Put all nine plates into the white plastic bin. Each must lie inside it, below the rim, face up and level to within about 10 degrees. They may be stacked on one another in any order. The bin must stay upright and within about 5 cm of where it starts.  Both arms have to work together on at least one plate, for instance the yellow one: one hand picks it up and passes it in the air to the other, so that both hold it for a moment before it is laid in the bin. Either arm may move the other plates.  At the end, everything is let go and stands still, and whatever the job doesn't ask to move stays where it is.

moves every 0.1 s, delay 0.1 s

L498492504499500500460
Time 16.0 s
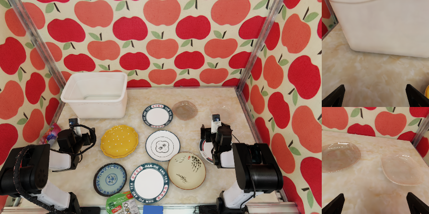C550 R560691382502534594599484503094 L395694377494543590599493510095

L496483508497500500460
L493468515496500500476
L489456520495500500495
L484453519492502500500
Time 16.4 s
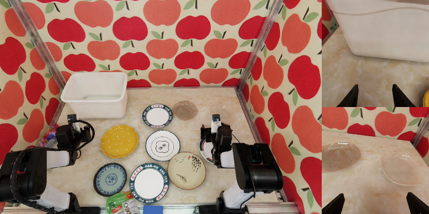C550 R560691382502534594599484503094 L393685381493543590599493511051

L481456515487503500500
L479459511485505499500
L479459510484507499500
L478462512484508499500
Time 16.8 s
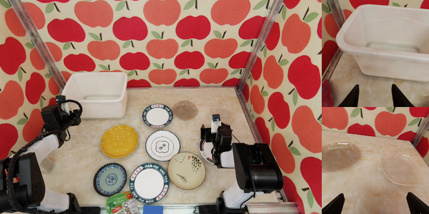C550 R560691382502534594599484503094 L385668389492546588599494512051

L477467516483509499500
L481485519482509499500
L484496520483508499500
L488503520484507499500
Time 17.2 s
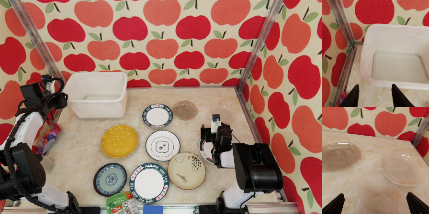C550 R560691382502534594599484503094 L375652398495554584600497508051

L488507524486506500500
L486507528488505501500
L486508527490504501500
L488516528490504501500
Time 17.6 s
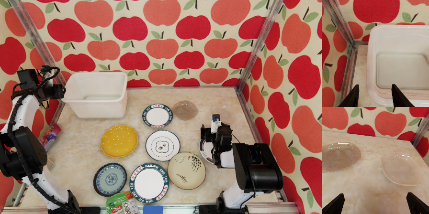C550 R560691382502534594599484503094 L369651409498563578600498504051

L490522527489503501500
L494520519491503501500
L498524515491502501500
L501526513492501501500
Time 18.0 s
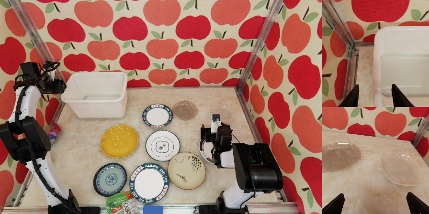C550 R560691382502534594599484503094 L365656419499568573600499502051

L500524516494500501500
L502525517495501501500
L502520512495501501500
L501513509497500501500
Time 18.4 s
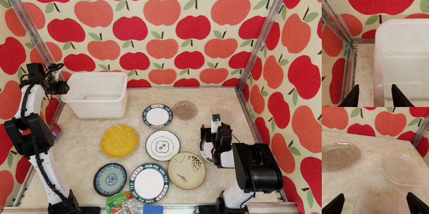C550 R560691382502534594599484503094 L365664424500572569600499502051

L501508506
L501506506
L502505506499500501487
L501505505499500500487
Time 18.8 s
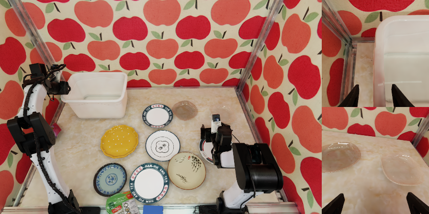C550 R560691382502534594599484503094 L365667426499573568600499502045

L501503503499500500494
L501502502
L501501502
L501502502
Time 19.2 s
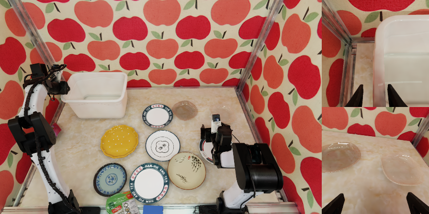C550 R560691382502534594599484503094 L365667426499573568600499502039

L501502502499501500488
L501503500498501500488
L501502500499500500493
L501501499
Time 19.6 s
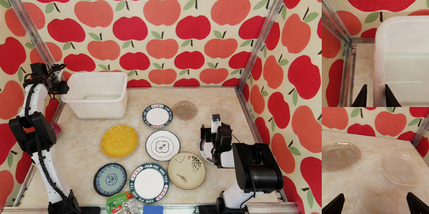C550 R560691382502534594599484503094 L365667427499574567600499502027

hold
hold
L500500499500500500490
L500500499500500500490
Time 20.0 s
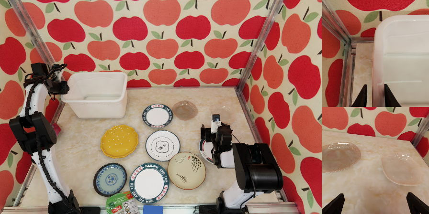C550 R560691382502534594599484503094 L365667427499574567600499502025

L500501499500500500494
L498500499
hold
L498498500
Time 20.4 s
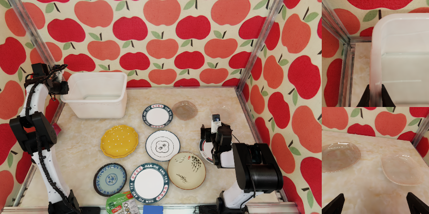C550 R560691382502534594599484503094 L366668427500574567600499502017

L499498500500500501493
L500498500500500501493
L500498500500500500493
L499498500
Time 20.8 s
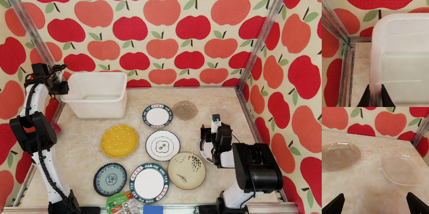C550 R560691382502534594599484503094 L366668427500574567600499502016

L500498500
L501498493500498500490
L501498487500496500490
L501499480500494500490
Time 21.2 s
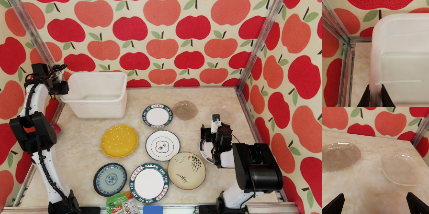C550 R560691382502534594599484503094 L366668426499574567600498503016

L501499477500493501490
L500499477500493501490
L500499477500493501490
L500499478500492501490
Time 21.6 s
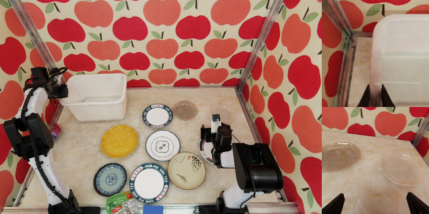C550 R560691382502534594599484503094 L366668420496574567600498509016

L500499478500492501490
L500499484500494501490
L499499491500496502490
L499499496499498502514
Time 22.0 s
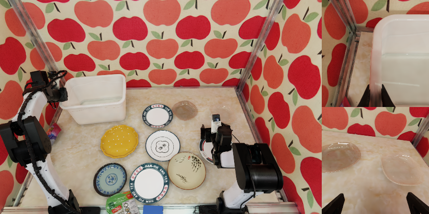C550 R560691382502534594599484503094 L367668414492574567599497515016

L499498497499499502505
L500498497
L501498498
L502498498
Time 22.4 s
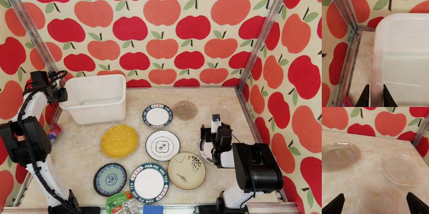C550 R560691382502534594599484503094 L366668413490574566599499517021

L502498498
L502498498
L501497499501500500520
L501497499501500500520
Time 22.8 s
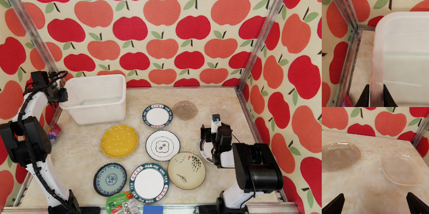C550 R560691382502534594599484503094 L366668413489575565599500517030

L501497500501500500510
L500498501
hold
hold
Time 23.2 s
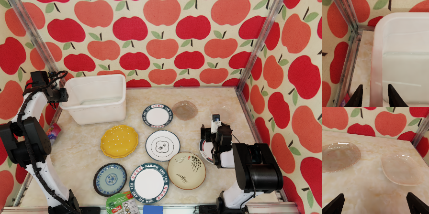C550 R560691382502534594599484503094 L366668413489575566599500517040

L501493496
L501487491502500500500
L502478482504500500500
L503470476505500500500
L502471478505500500500
L501475482504500500500
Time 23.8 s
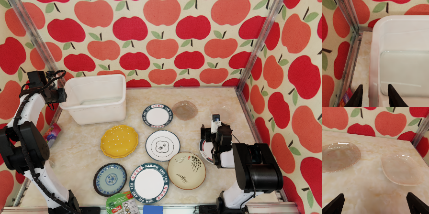C550 R560691382502534594599484503094 L368661407488572568599500517040

L499490489
L498502494
L499508497498501498500
L499509498497501498500
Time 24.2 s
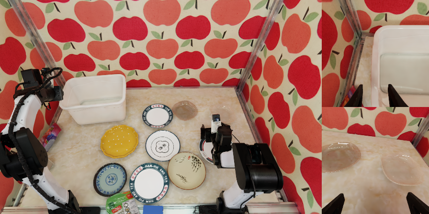C550 R560691382502534594599484503094 L369654404487569572599501517040

L499508498498501498500
L499507499
L499506500
L499506500
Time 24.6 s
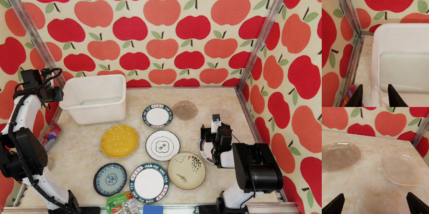C550 R560691382502534594599484503094 L369655404488569571599500517040

L500506500
L500505500
L500505501
L500504501
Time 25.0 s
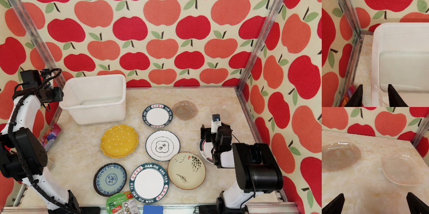C550 R560691382502534594599484503094 L369655403489570571599500516040

L500504501
L499503501
L500503501
hold
hold
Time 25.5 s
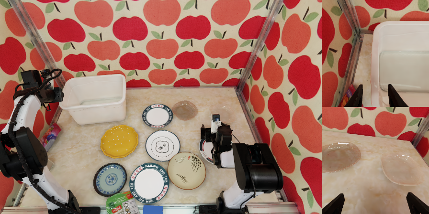C550 R560691382502534594599484503094 L369656404489570570599499516040

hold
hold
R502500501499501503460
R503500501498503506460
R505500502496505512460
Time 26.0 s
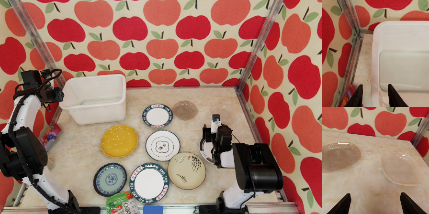C550 R560692382502534594599485503065 L369656404489570570599499516040

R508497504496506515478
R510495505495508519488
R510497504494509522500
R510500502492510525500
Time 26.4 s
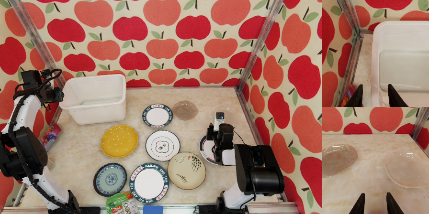C550 R563691383504538592600497497034 L369656404489570570599499516040

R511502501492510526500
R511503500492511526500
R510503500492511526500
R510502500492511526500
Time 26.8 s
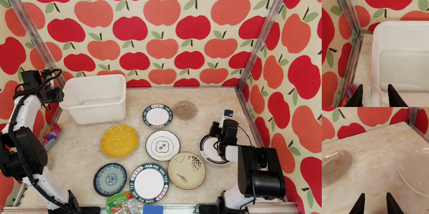C550 R567691384505546589597519485034 L369656404489570570599499516040

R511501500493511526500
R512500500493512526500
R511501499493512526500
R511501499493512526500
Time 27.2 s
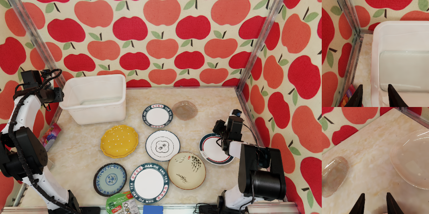C550 R572691385504554584586542470034 L369656404489570570599499516040

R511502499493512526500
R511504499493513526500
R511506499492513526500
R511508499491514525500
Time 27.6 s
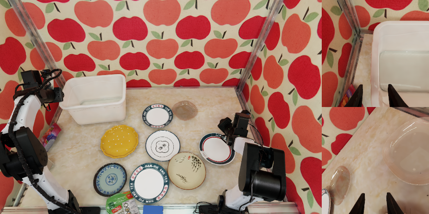C550 R576690386502557582571556459034 L369656404489570570599499516040

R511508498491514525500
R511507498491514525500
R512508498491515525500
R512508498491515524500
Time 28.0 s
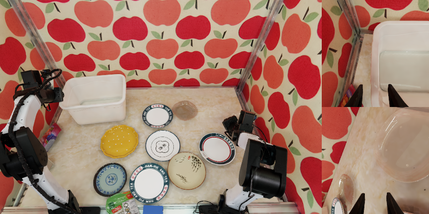C550 R582691386500564577547568444034 L369656404489570570599499516040

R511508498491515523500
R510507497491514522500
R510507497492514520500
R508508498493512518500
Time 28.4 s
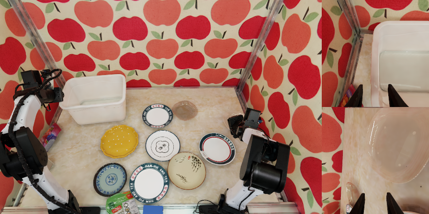C550 R587691387499569573525571434034 L369656404489570570599499516040

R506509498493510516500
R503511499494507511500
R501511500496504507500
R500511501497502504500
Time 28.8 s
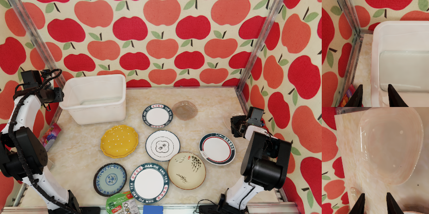C550 R589693387497571570512570429034 L369656404489570570599499516040

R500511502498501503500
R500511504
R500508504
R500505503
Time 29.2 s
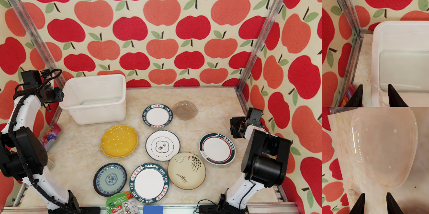C550 R589696387496573568510568428034 L369656404489570570599499516040

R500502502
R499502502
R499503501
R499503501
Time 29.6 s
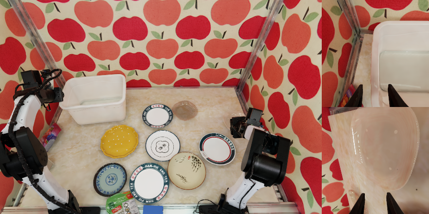C550 R589697387496573569509569428034 L369656404489570570599499516040

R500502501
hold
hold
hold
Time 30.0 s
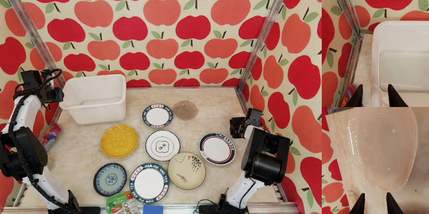C550 R589698387496573568509568428034 L369656404489570570599499516040

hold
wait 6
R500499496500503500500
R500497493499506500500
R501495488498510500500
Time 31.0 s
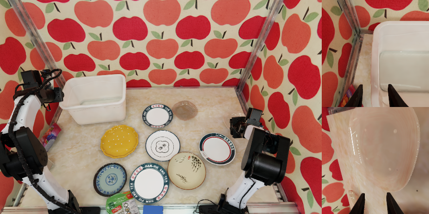C550 R589697388496573569508569428034 L369656404489570570599499516040

R501493482498513500500
R500492476497516499500
R501494472495519500500
R504497470494519500500
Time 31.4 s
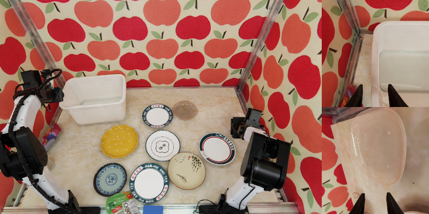C550 R589694384505573569498569427034 L369656404489570570599499516040

R507500470494518501500
R506504473494514501500
R506508476494512501500
R506510479494511500500
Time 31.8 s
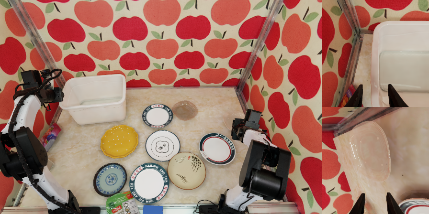C550 R591692380512574566488567427034 L369656404489570570599499516040

R505510481495509500500
R504510485496506499500
R503511488497504499500
R502512491497503499500
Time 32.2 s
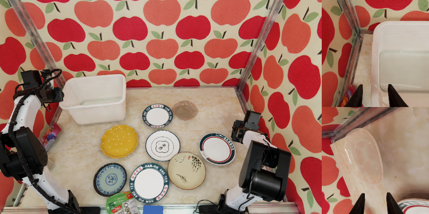C550 R592694377515576563483565426034 L369656404489570570599499516040

R502513493498503499500
R502513494497502499500
R502513493497502499500
R502511492497502499500
